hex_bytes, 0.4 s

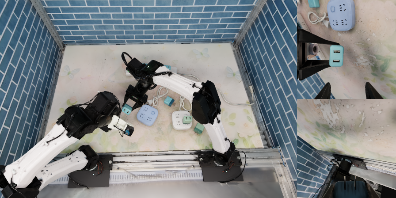R -86 768 359, -54 73 -42, 84 39 -38, 40. L -131 705 292, 24 85 47, -48 53 -70, 47. Camera 901, 1 89 46, 100 -1 0

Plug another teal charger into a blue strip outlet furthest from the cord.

8017A88268057EE819FFF83680180886482A8E97FD
